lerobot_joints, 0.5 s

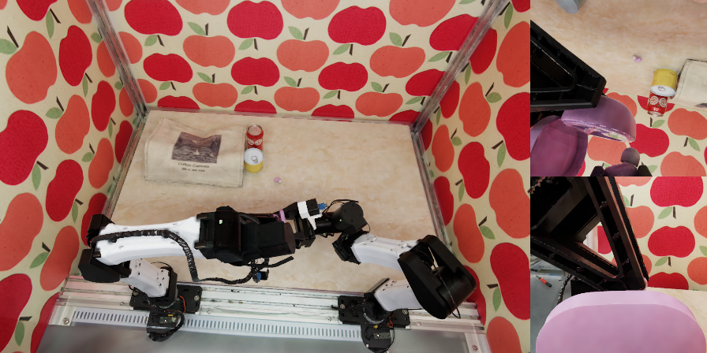R joints 39 79 22 70 -62 12, 141 0 232, -19 98 11, 98 19 -1, 58. L joints -84 80 87 -74 -40 101, 138 27 278, 68 -24 -70, 5 96 -28, 20. Camera -182 24 974, 54 1 -84, 6 -100 2
{"right_j1.pos": 38.8, "right_j2.pos": 79.0, "right_j3.pos": 21.8, "right_j4.pos": 69.7, "right_j5.pos": -62.4, "right_j6.pos": 11.9, "right_grip.pos": 63, "left_j1.pos": -83.6, "left_j2.pos": 79.7, "left_j3.pos": 87.2, "left_j4.pos": -73.8, "left_j5.pos": -40.1, "left_j6.pos": 100.9, "left_grip.pos": 21}

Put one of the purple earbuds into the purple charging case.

{"right_j1.pos": 38.8, "right_j2.pos": 79.2, "right_j3.pos": 21.8, "right_j4.pos": 69.3, "right_j5.pos": -62.3, "right_j6.pos": 11.9, "right_grip.pos": 49, "left_j1.pos": -82.9, "left_j2.pos": 80.5, "left_j3.pos": 84.7, "left_j4.pos": -68.4, "left_j5.pos": -41.3, "left_j6.pos": 102.5, "left_grip.pos": 17}
